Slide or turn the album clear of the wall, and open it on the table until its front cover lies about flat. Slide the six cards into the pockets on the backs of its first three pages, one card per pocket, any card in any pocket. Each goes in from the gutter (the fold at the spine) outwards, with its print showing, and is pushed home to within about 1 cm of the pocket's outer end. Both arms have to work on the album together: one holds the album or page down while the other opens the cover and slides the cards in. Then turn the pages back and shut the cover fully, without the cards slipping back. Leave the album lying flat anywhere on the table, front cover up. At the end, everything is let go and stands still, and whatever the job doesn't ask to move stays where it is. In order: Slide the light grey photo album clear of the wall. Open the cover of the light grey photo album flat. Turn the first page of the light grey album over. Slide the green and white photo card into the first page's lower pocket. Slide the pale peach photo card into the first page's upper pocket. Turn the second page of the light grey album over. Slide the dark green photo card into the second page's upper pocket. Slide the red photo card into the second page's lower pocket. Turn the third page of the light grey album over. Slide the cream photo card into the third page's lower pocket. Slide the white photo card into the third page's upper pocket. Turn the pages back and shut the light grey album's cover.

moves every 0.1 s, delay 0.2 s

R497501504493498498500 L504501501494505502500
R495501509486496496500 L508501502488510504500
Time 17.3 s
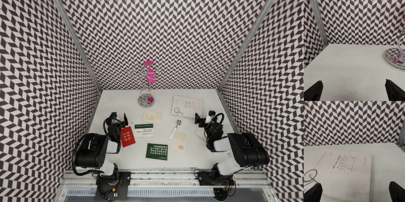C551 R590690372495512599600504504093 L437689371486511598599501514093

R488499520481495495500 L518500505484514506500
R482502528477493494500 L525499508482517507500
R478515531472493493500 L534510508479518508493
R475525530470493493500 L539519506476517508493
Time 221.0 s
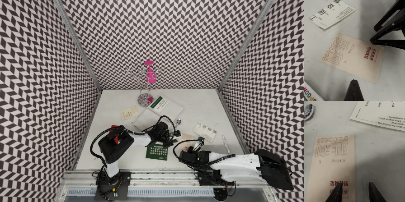C551 R567712318514571569594511469036 L541709327581558505507499400000

R500492505505500499500
R500495504
R501497502
hold
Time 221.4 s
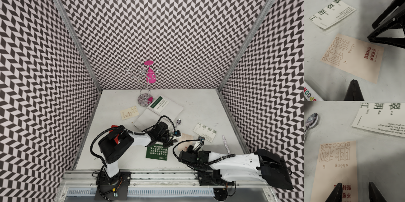C551 R567710320515567573594513469036 L541709327581558505507499400000

hold
hold
hold
hold
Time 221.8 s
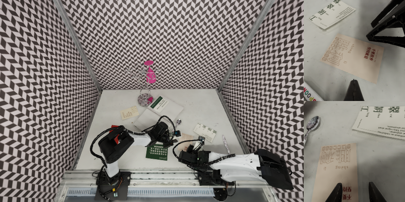C551 R567709320515565574594513469036 L541709327581558505507499400000

hold
hold
R495516497 L500511498
R491530495499499500500 L500522495
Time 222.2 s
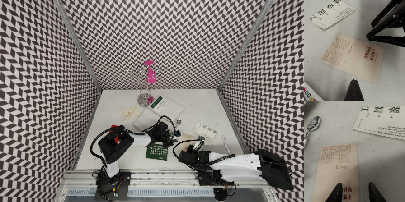C551 R567709320515565574594513469036 L541709327581558505507499400000

R492531494 L500523495
R496521496 L502516498
R495508499501501505500 L505505504502499497500
R495508500500501504500 L506501507503499496500
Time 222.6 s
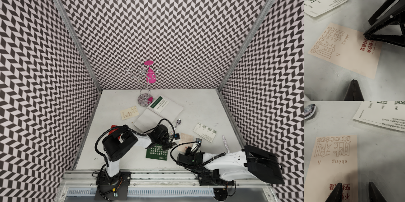C551 R566716319517566573595508471036 L540717324579561503506497400000

R497513500 L504503506502499497500
R498515500 L504505504
R498515500 L504504503
R493511501 L505506502
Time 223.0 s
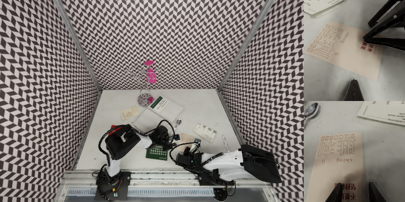C551 R564718319514566574595512471036 L541719325580559503506498400000

R488509502 L506507500
R485508501497501502500 L507509499
R483507501496501503500 L506509499
R485506499496501504500 L504510500499499503500
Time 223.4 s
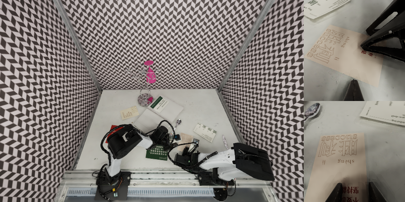C551 R562718321516563576595510471036 L543719325582557504505499400000

R486504499496501505500 L502511500499499503500
R485503499497500507500 L502511500499499503500
R485502499497501507500 L501510499499499503500
R485501500497501508500 L501511499499499504500
